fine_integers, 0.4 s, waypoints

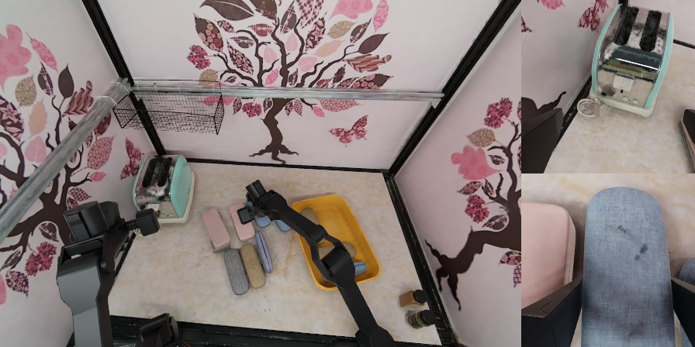R 463 64 36, 45 23 -86, 47 -88 1, 57. L 242 411 316, 73 31 -61, 40 -92 0, 86. Camera -43 18 885, 64 4 -77, 6 -100 0
46345,6380,3616,-28332,-7046,-7773,5671,24189,41139,31628,-26122,-5367,-12879,8600

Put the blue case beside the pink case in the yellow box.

46422,6504,9618,-28198,-6972,-8035,4102,24188,41139,31620,-26136,-5367,-12858,8600
